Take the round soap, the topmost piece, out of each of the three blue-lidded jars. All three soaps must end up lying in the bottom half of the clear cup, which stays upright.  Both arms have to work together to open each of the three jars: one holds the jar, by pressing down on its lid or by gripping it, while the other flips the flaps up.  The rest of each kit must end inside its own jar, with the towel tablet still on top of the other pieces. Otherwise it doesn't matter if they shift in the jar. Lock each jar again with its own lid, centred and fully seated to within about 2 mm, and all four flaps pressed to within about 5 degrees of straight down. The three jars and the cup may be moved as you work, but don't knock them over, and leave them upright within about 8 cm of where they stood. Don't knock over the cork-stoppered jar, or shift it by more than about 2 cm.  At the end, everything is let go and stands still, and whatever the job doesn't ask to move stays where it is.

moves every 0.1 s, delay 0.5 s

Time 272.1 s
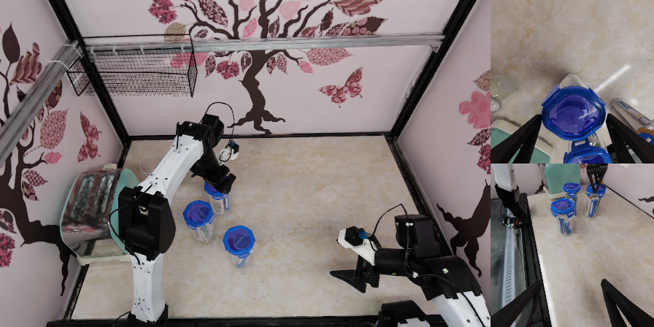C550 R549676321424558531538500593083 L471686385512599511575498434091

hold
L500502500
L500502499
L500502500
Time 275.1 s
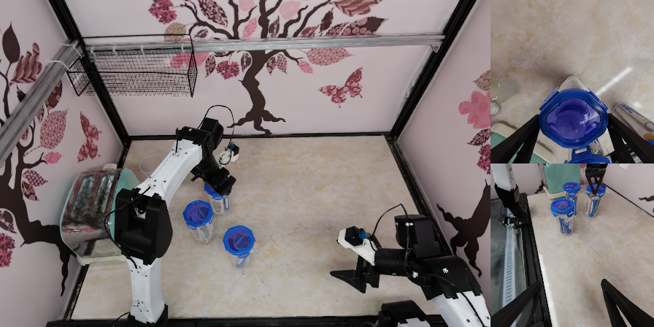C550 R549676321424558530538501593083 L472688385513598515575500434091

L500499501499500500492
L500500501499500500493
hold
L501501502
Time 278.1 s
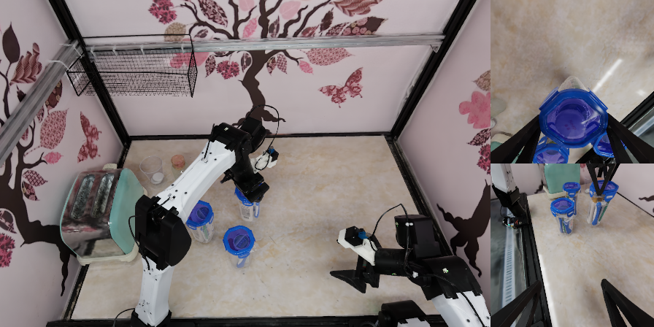C550 R549676321424558531538501593083 L499676370517598511559498419086

L529500472501505502490
L523500474501504503490
L521500476501504502490
L517499481502503501490
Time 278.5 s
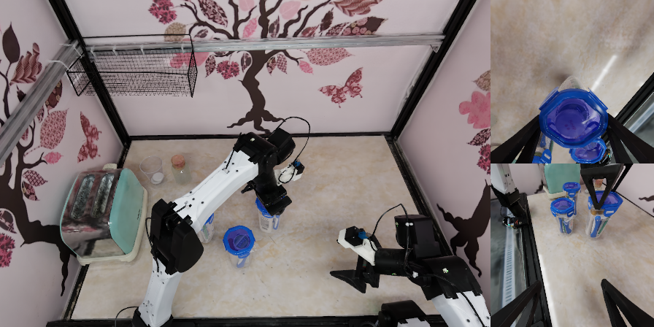C550 R549676321424558531538501593083 L514677360518598508549498413086

L515498484503502501490
L513500492504500499490
L513502499504499498490
L506512502503498499490
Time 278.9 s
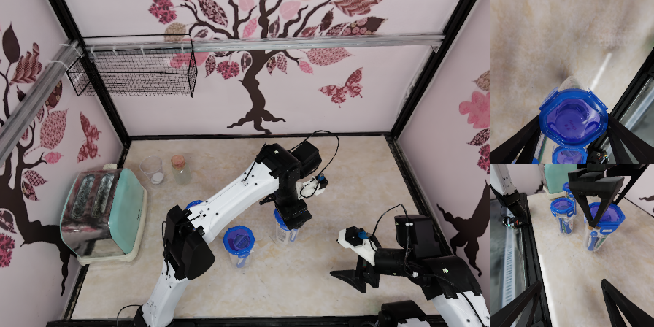C550 R549676321424558531538501593083 L526677350519598506540498408086

L500520503502498501490
L492525500501497504490
L489518498501498503490
L492504500503498500490
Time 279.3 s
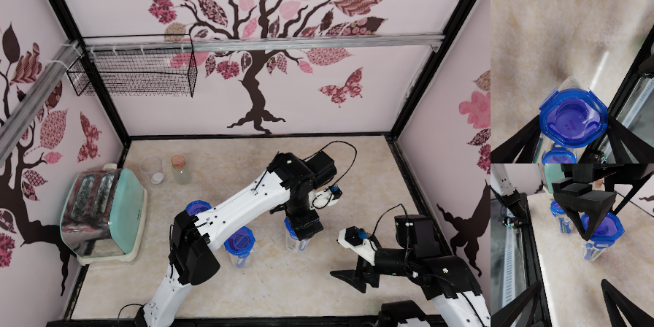C550 R549676321424558531538501593083 L532677344521598506534498406086

L495492502504498498490
L496492502503498499490
L496493502503498500490
L496493502503498500490
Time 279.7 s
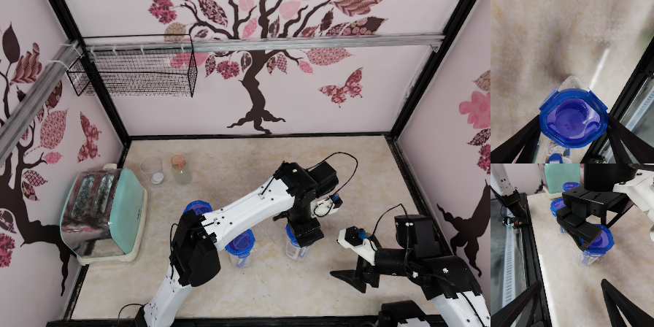C550 R549676321424558531538501593083 L532686343517598503534497406086

L496493502503498500490
L496493502503498500490
L496493501502498499490
L497493500
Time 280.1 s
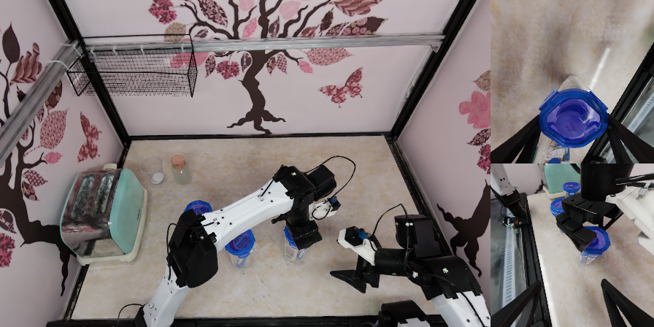C550 R549676321424558531538501593083 L532687343517598504534498406086

L498494500
L500497500
hold
hold
hold
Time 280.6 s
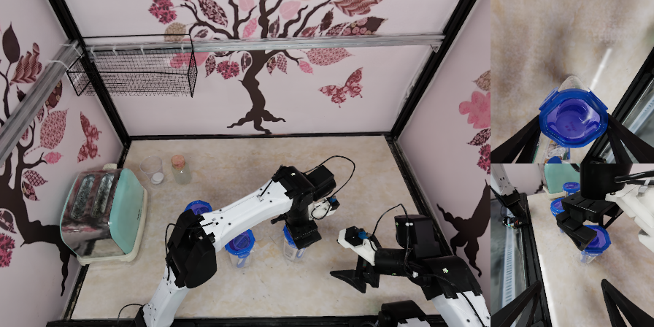C550 R549676321424558531538501593083 L531687343517598505535499406086

R498499503502500502500 L501503500
R496498507504499504500 L502504501501500499490
R496500509505499505500 L502506501
R496501510505499507500 L502506501
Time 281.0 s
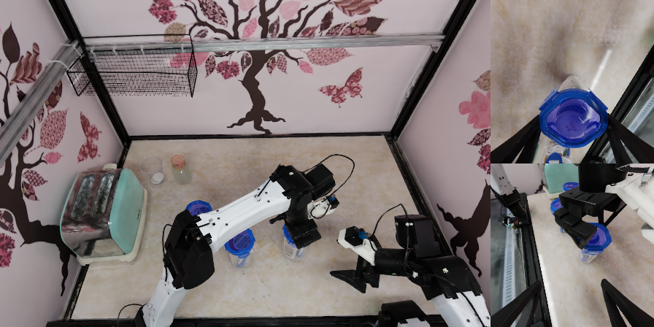C550 R549676321424558531538501593083 L531685343518598506536499407086

R495502510504499508500 L501504501500500500490
R494502510504498508500 L500503500
R494501510504498509500 L500504500500500500514
R494501511504499509500 L500504500500500500507
R495501511504499509500 L498504499499500501505
R494501511505498509500 L495507497498500504500
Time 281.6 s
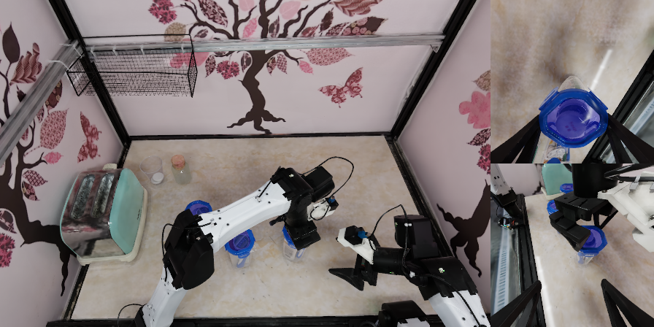C550 R549678324424555533539499592083 L531687343518598506536499407086

R495501511505499509500 L491507494496500506500
R495501510505499509500 L487506492495500508500
R495500510505499509500 L485497491494500509500
R496500511505499508500 L485490490494500509500
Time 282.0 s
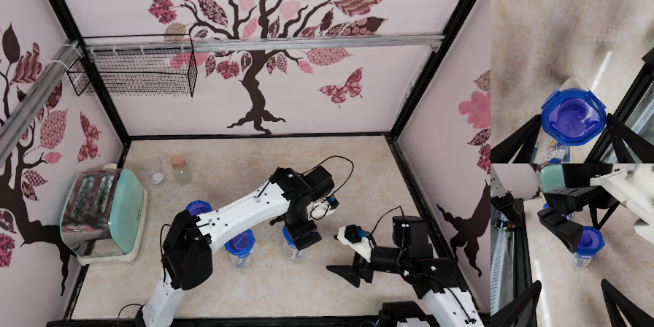C550 R548681327421551534540500592083 L531686343520598508536500407091

R496500511505498508500 L497480495495496503500
R496500511505498507500 L508479498495491499500
R495500510505498507500 L512489500490482495490
R495500509506499507500 L512503499484475494490
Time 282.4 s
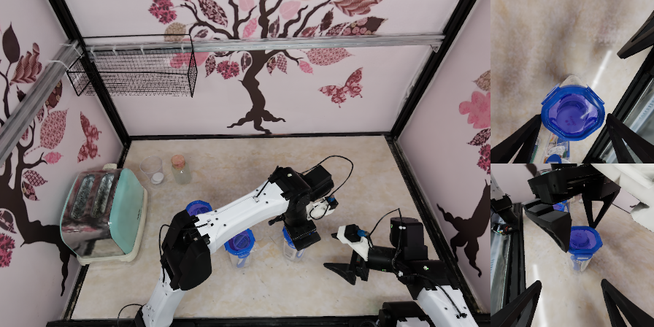C550 R548685330418545536540500591083 L530685343519598507536499407091

R495500508506499507500 L508517496477469494464
R495499508506499506500 L508520498474464493469
R495499508506498506500 L509523500472462492460
R495500508506498505500 L509522499471461491470
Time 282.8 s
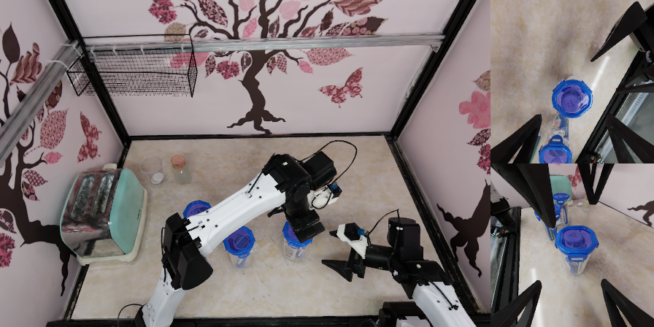C550 R548687333417541537541501591083 L532671343525596510540499409089

R495501506505498505500 L507519498473463491460
R495501505505498504500 L506515498475465491473
R495501502503498504500 L501517498479472494490
R494503499501498503500 L497523497481478498500
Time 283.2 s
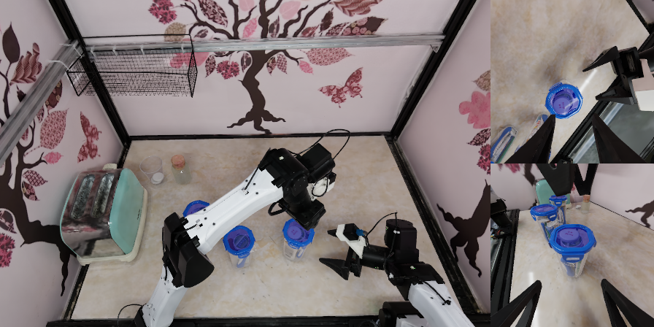C550 R547690335416537539542500591083 L534670343532595504564481425047

R495500498501498503500 L498521498486486500500
R495498497501497503500 L500515498490492500500
R496496499502498502500 L502509499494496500500
R496496498501498502500 L501508498495498500500
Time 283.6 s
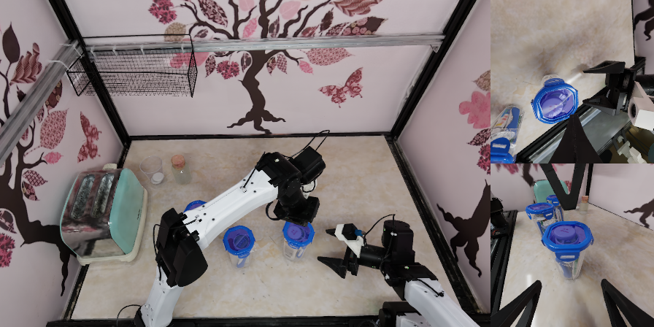C550 R547694337415534540543500590083 L534675343539592495583463459000

R496496498501498502500 L499509498496499501500
R496497497501498502500 L498510498496500501500
R497497497 L498509498497500502500
R498498498 L498506499
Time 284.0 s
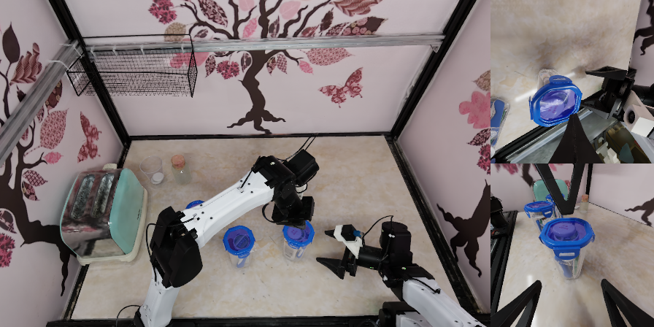C550 R547695337415534540543501590083 L534678342542591492587458476000

R499497499 L499505500
L499505500
L499505500
L499505500
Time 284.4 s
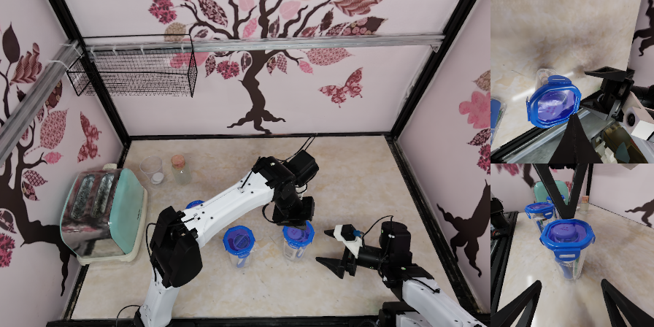C550 R546695337414533539542501591083 L534679342542590491588457478000

L500505500
L500504500
L500504500
L501503500
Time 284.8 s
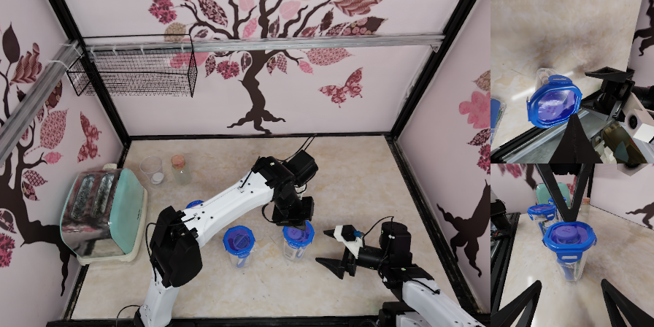C550 R546694337413532539541501591083 L534679342542590490588457479000

hold
hold
hold
hold
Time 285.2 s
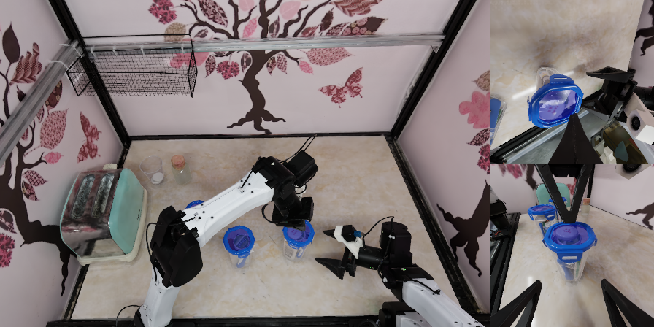C550 R546694337413531539541501591083 L534680342541590489588457479000

hold
R495497509502502500500 L502501502501500499500
R490492518505505500500 L503503504501501498500
R485493520505505500500 L503506505
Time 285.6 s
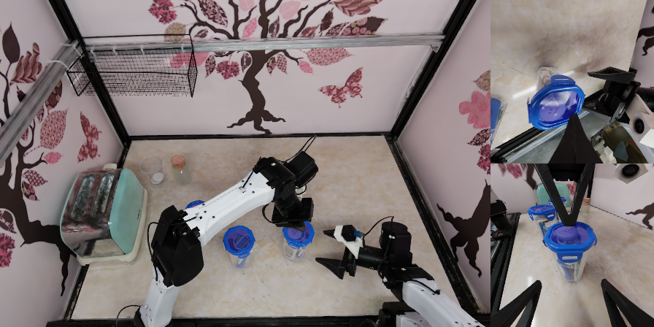C550 R546694337413531539541501591083 L533681342541591489588458479000

R485496521504506500500 L502509504
R485497520503506500500 L501512504
R485497519503506500500 L500514503
R484499515503503500500 L500513502
R483501512501501500500 L499513501
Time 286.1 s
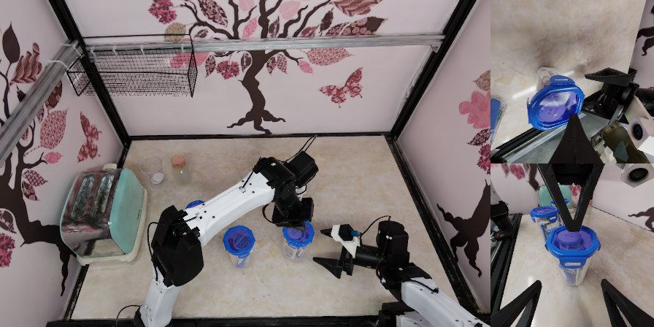C550 R543693337412531537539500592083 L534681342541590489588457479000

R489498512 L495514499
R494493512504503501500 L492514498500501500500
R498491510504503501500 L491513497
R499492509504503501500 L491513497499501503500
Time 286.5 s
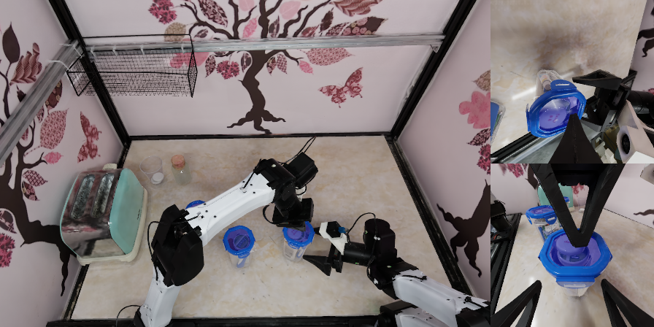C550 R536696339412532535538502592083 L534683343542590490588457479000

R500493509504503500500 L491513497499501504500
R500493509504503500500 L491513497499501504500
R500494508503502500500 L491513497499501505500
R500495506503502500500 L491513496499501505500
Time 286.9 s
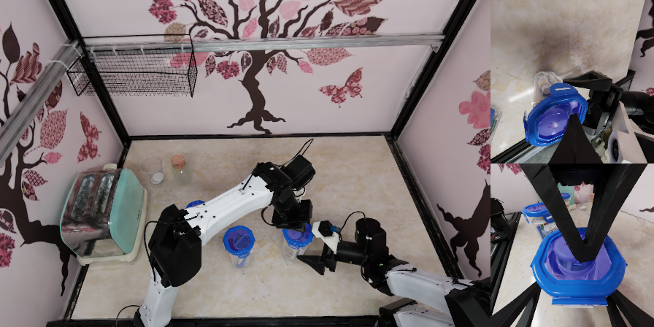C550 R533698340412534534537504593083 L534685343545589489586454479000

R500497504 L491512497499500505500
L492512497499500505500
L492512497499500505500
L492512498499500505500
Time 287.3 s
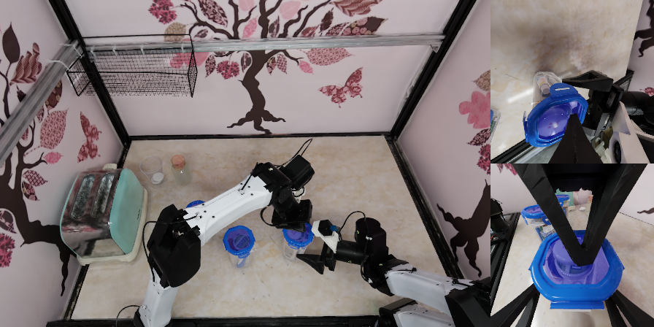C550 R533697341413533535538503592083 L534685343545588489586453479000

L492512498499500505500
L492512498499500505500
L492512498499500505500
L492512498499500505500
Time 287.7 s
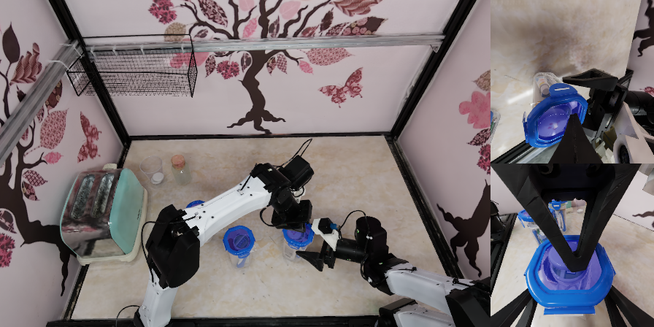C550 R533696342413532538540501592083 L534685343546588490585453478000

L492512497499500505500
L492512498499500505500
L492512498498500505500
R500501499499499500488 L492512498498500506500
R500501499499499500488 L492512498498500506500
R500501499499499500493 L492512498498500506500
L492511498498500505500
L492511498498499506500
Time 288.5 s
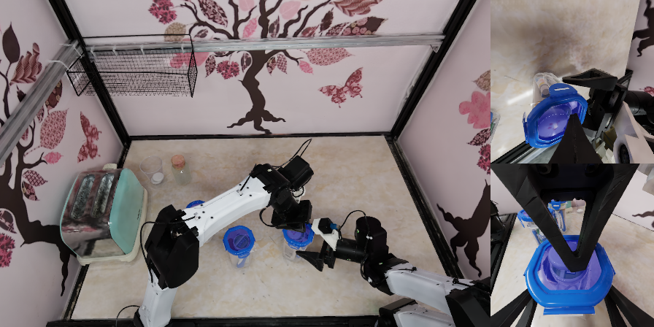C550 R533696342413532538540501592083 L535685343547588490585452478000

L492512497498499506500
R500503499498500500500 L492511498498499506500
R501505498497500499500 L492511498498499506500
R501505497496501499500 L492511498498499506500
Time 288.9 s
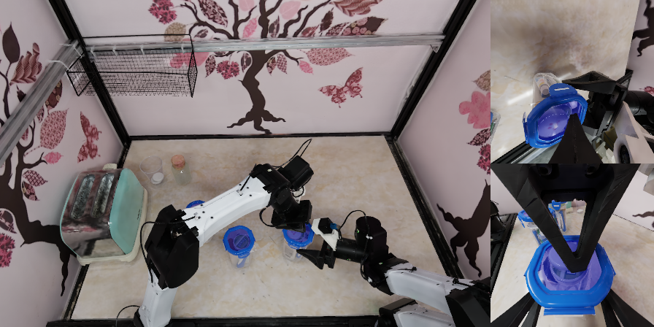C550 R533695342413532537540501592072 L535685343547588490585452478000

R502504496495501498500 L492511498498499506500
R500491499499501500500 L492511498498499506500
R498479502504501502500 L492511498498499505500
R498481503504501502500 L492511498498499506500
R499490501 L492512498498499506500
R499494501 L493512497498499506500
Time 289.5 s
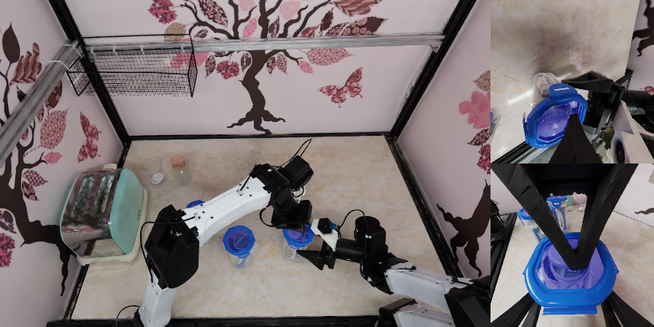C550 R533697342413534536540503592072 L535685343547588490585452478000

R499494502 L493511498498499505500
R499494502 L493511498498500505500
R499494502 L493511498498500505500
R499494502 L493511498499500505500
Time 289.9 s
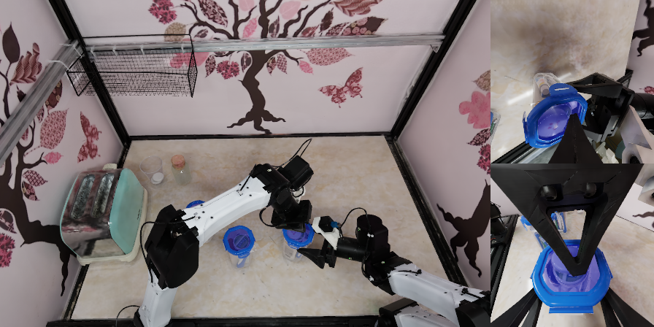C550 R533693342413533537540502592072 L534685343547588490585452478000

R499495502 L493511498499500505500
R499495502 L493511498498500505500
R499495502 L493511498498500505500
R499495502 L493511498498500505500
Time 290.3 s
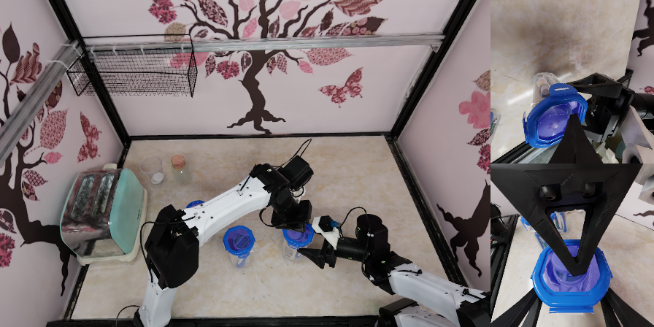C550 R533693342413534537540503592072 L534685343546588490585452478000

R499495502 L493511498498499505500
R499495502 L493511498498499505500
R499492502 L493511498498499505500
R498490502 L493511498498500505500
R498490502 L493511498498500505500
R498491502 L493511498498500505500
R498492502 L494511498499500505500
R500497501 L494511498499500505500
R500497502502500500521 L495511498499500505500
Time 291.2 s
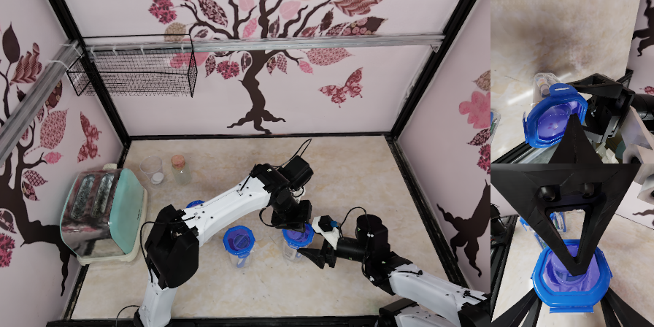C550 R533693342414534538541503591072 L534685343546588490585453478000

R500497502502500500521 L494511498499500505500
R500497501501500500514 L495511498499500505500
L494511498499499504500
R501504498 L495511498499499504500
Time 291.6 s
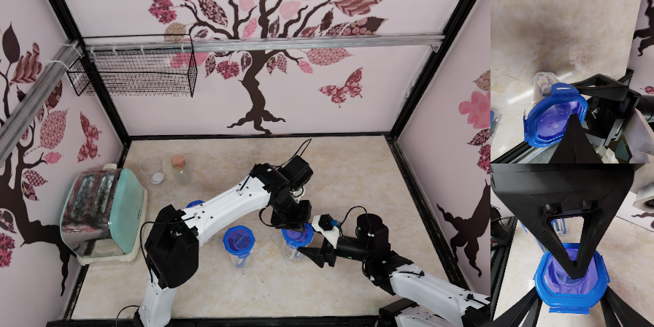C550 R532691342414533538541503591072 L534685343546588490585453478000

R501505498 L495511498499499504500
R501505498 L495511498499500505500
R501505498 L494511499499499505500
R501505498 L494510499499499504500
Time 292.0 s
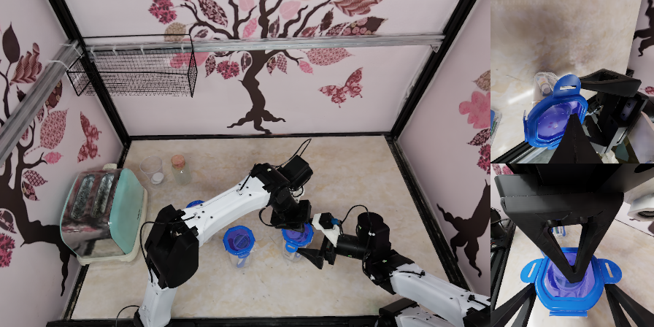C550 R532689343413531539541501591091 L534685343546588490586453478000

R501505498 L494511499499499505500
R501505498 L495511498499500505500
R501505498 L495511498499500505500
R501505498 L494511499499499504500
R501505499 L494510499499499504500
R501505498 L494511499499499505500
R501505498 L495511498499500505500
R501504499 L495511498499500505500
R501504499 L495511499499499505500
R501504499 L494510499499499504500
R500503499 L494510499499499505500
R500503499 L494511499499499505500
R500503499 L495511498499500505500
